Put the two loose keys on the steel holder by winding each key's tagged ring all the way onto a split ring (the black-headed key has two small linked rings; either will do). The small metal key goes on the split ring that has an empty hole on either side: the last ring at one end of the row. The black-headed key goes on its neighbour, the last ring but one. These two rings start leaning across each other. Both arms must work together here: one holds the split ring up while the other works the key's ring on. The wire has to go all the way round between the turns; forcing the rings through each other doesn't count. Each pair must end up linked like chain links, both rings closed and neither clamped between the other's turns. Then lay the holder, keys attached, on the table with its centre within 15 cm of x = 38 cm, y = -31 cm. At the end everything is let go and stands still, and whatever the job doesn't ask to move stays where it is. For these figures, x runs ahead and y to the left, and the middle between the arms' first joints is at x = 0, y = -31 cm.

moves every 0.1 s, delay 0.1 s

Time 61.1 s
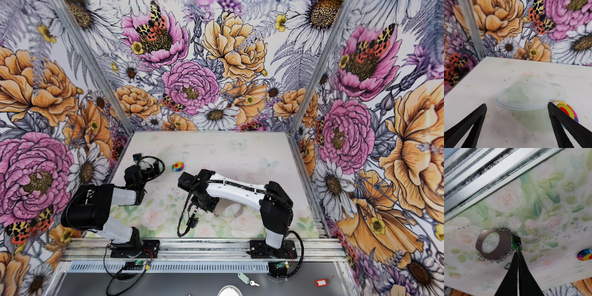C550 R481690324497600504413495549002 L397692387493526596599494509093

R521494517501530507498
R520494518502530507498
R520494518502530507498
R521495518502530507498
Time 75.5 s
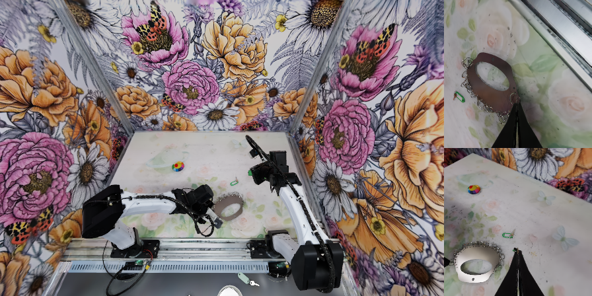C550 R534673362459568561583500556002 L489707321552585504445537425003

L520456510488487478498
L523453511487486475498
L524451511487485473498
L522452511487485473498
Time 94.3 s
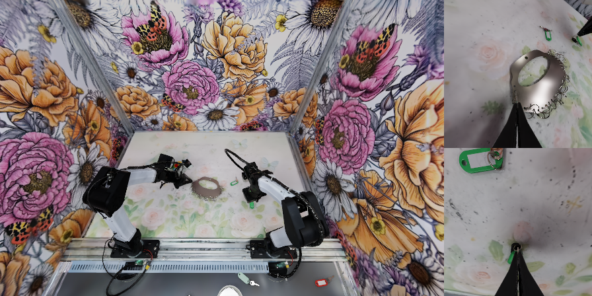C550 R536713343497599510594500535002 L455711368571568518548472417002

R500502498 L500505499
R501502498 L500505499
R501501498 L500505499
R501501498 L500505499
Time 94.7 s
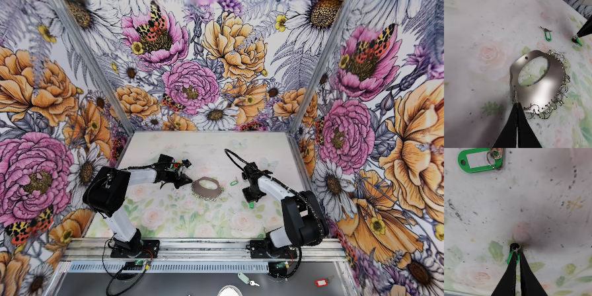C550 R536713343497599510594500535006 L455712368571568518548473416002

R501501498 L500505499
R501501498 L500505499
R501501498 L499504499
R501501498 L499504499
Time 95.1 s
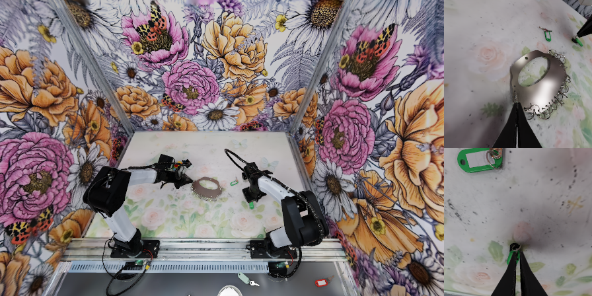C550 R536713343497599510594500535006 L455712368571568518547473416002

L498504498
L498504498
L498503498
L499503499
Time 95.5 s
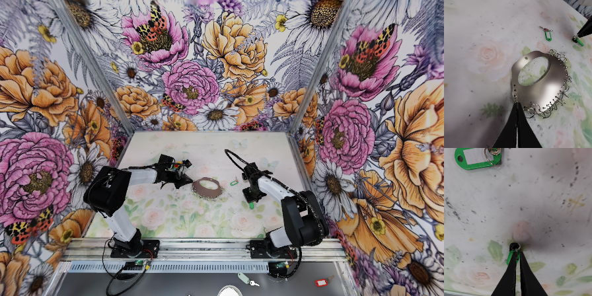C550 R537714342497599510594500535006 L455712368571568518547473416002

L499501499
hold
hold
hold
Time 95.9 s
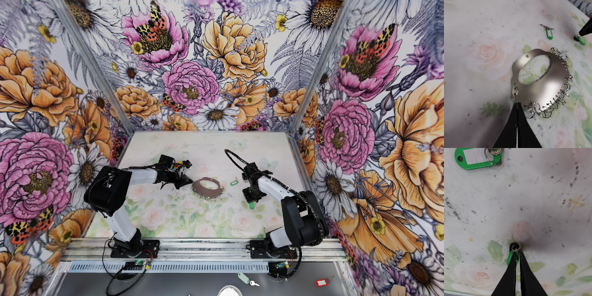C550 R537714342497599510594500535006 L455713368570569518548473416002

hold
hold
hold
hold
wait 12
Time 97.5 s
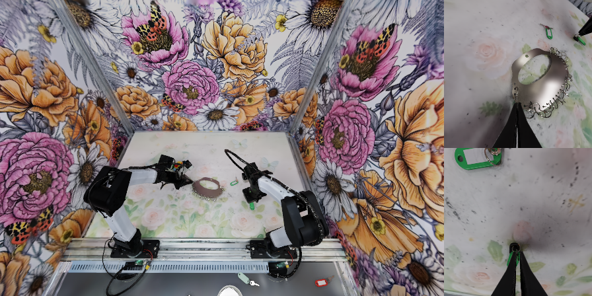C550 R537714342497599510594500535006 L455713368570569518548473417002

R500500500504500502500 L500501501
R500499500508500503500
R499499501512500505500 L500503501
R497497504514500505500 L500504501
R497497507515500506500 L500504501
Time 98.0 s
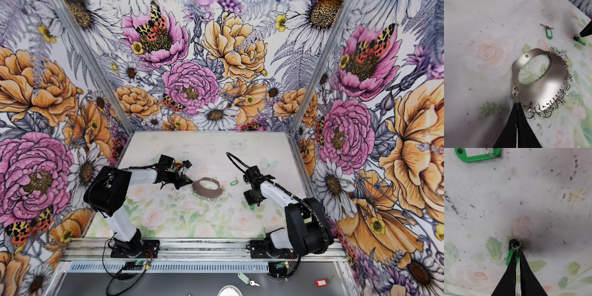C550 R538714340495599515594499535006 L455713368570569518548473417002

R496497508515500506500 L500505501
R496497509516500506500 L500506501
R496496509516500506500 L500506501
R496495510516500507500 L500506501
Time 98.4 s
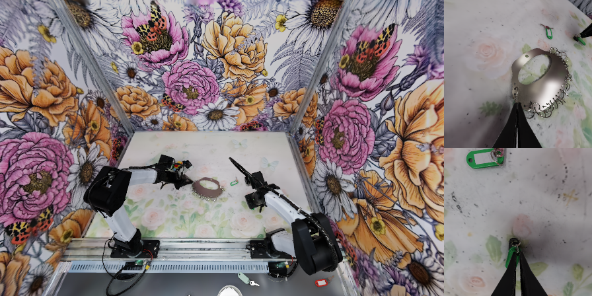C550 R538715339491596528594499535006 L455713368570569518548473417002

R495495511516500507500 L500506501
R495495511516500507500 L500506501
R495495510516499507500 L500506501
R495493510517499507500 L500506500
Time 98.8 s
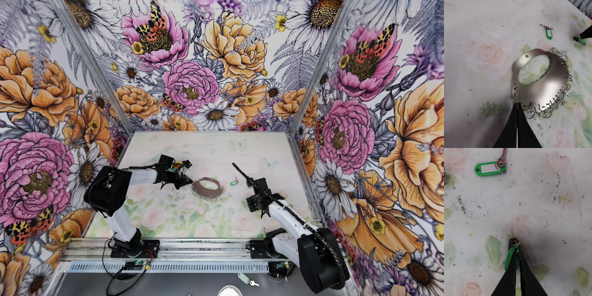C550 R538715339486591540594499534006 L455713368571569518548473416002

R495492511517499507500 L499506499
R495492511517499507500 L498506498
R495492511517500507500 L498506497
R495492510517500506500 L498506497498500502499
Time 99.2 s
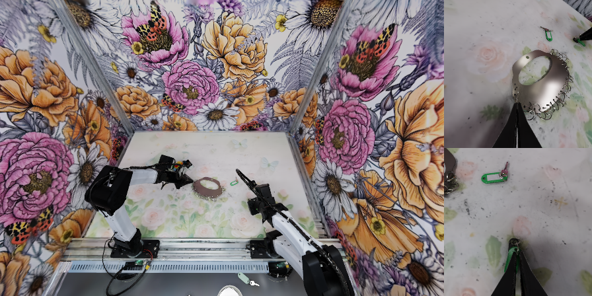C550 R538716339482584552594499534006 L456713369572567519547474416002

R495491510518500507500 L498505496497500502499
R495491510517500507500 L498505496497500502499
R496491509517499507500 L498505497
R496491509513499505500 L498504497
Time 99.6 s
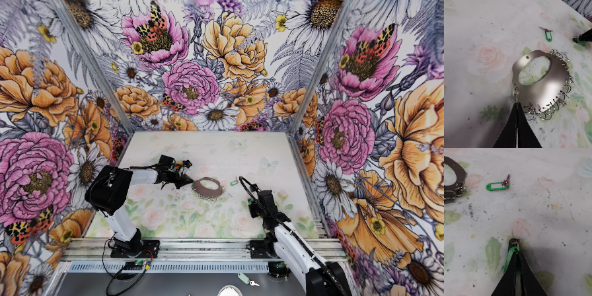C550 R538716339478574563594499534006 L456713369572567519547474416002

R496492508509500504500 L498504497
R495491508506499503500 L498504497
R496491508504499502500 L498504497
R496492507504499502500 L498504497
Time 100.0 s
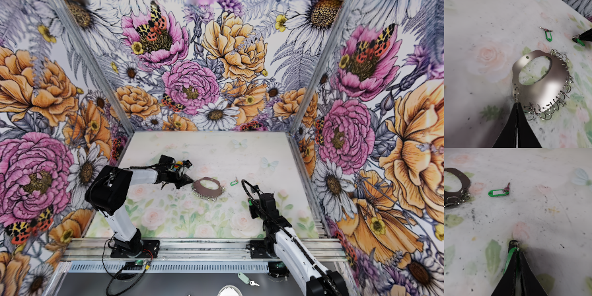C550 R538715340476569568594499534006 L456713369572567519547474416002

R496492507504500502500 L498504497
R497492506504500502500 L498504497
R498494505 L498504497
R499497503 L498504497
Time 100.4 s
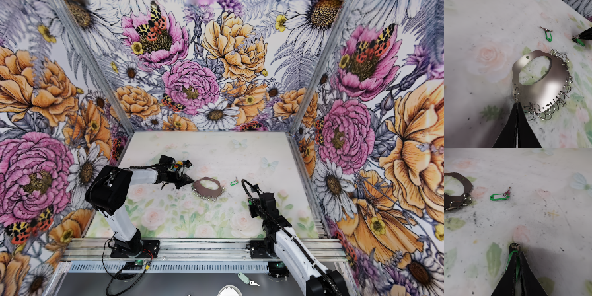C550 R537714341475567570594499534006 L456713369572567519547474416002

R498498501 L498504497
L498504497
L498504497
L498504497
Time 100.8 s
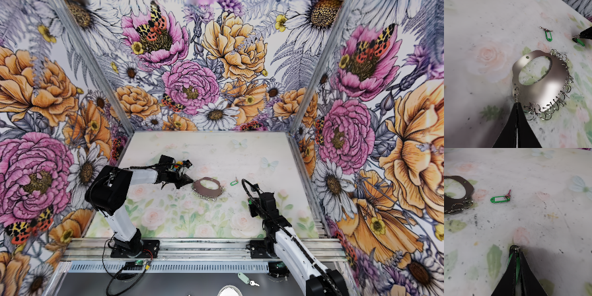C550 R537714342475566571594499534006 L456713369572567519547474416002

L498504498
L499503498
L500502499
hold
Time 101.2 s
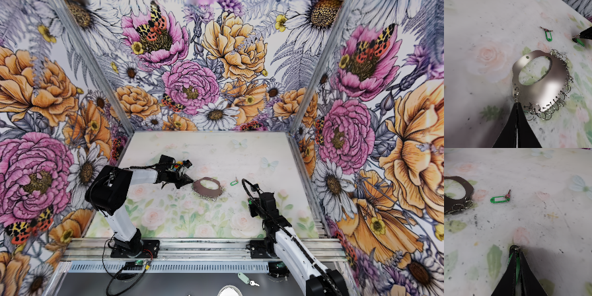C550 R537714342475566571594500534006 L456713369572567519547473416002

R500500500500500499493 L500502500498500501514
R500501500500500499493 L500502499499500501507
hold
L505488505504501498500
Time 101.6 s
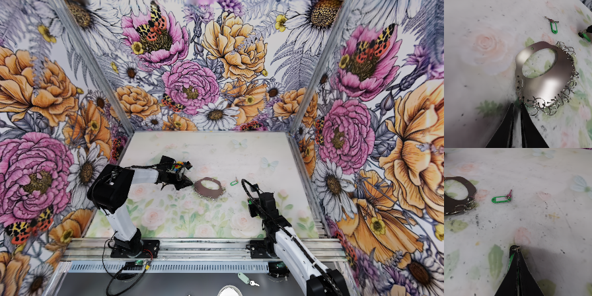C550 R537714342474566570594500535002 L454717368569571516549471418009

L505488504504501497500
L505488504503501497500
L505489504504501498500
L506489504503501498500
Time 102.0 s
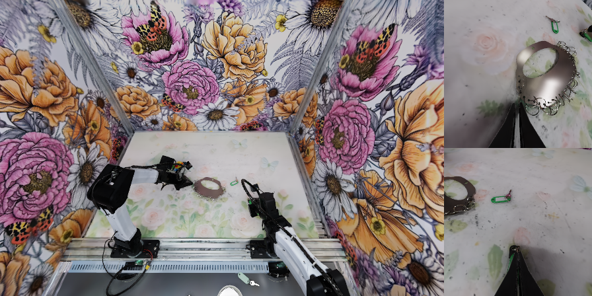C550 R537714342475566570594499534002 L454717368568571516549471418007

L506490504503501498500
L505491506504500498500
L505491508504500497500
L504491508504500498500
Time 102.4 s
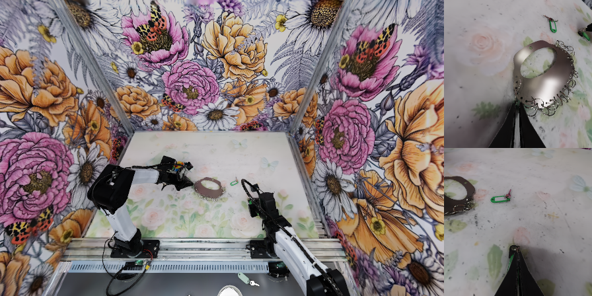C550 R537714342475566570594499534002 L455717367569571515548471418007

L504491509504500498500
L503491509504500498500
L503491509504500498500
L503491509505500498500
L503491509504500498500
L503491509504500498500
L503492509504500498500
L502494506503500498500
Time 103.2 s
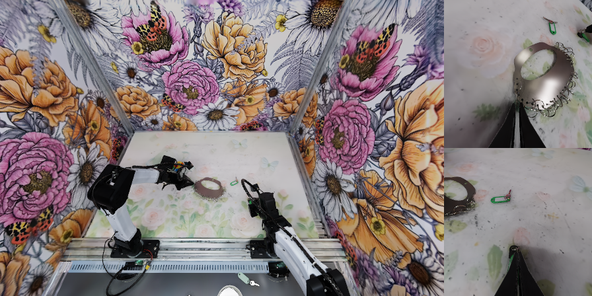C550 R537714342475566571594499534002 L456716368569571516548471417007

L501496503
L501497501
hold
hold
